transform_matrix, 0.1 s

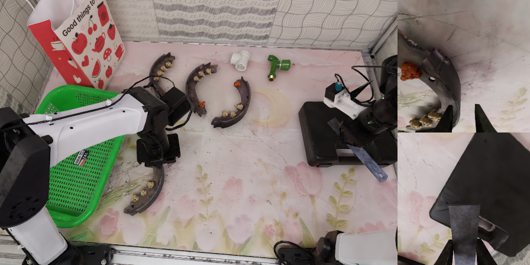R 281 -380 134, 12 1 -99, 56 -83 6, 26. L 240 85 46, -13 -3 -99, 17 -98 0, 26. Camera -3 -23 711, 45 2 -89, 1 -100 -2
right matrix: 0.823 0.555 0.122 0.281 0.558 -0.829 0.011 -0.380 0.108 0.059 -0.992 0.134; gripper: 0.026
left matrix: 0.976 0.173 -0.130 0.240 0.171 -0.985 -0.028 0.085 -0.133 0.005 -0.991 0.046; gripper: 0.026

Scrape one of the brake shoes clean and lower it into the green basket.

right matrix: 0.993 0.034 0.115 0.289 0.032 -0.999 0.019 -0.381 0.115 -0.015 -0.993 0.145; gripper: 0.000
left matrix: 0.973 0.165 -0.164 0.234 0.163 -0.986 -0.023 0.090 -0.165 -0.004 -0.986 0.037; gripper: 0.027
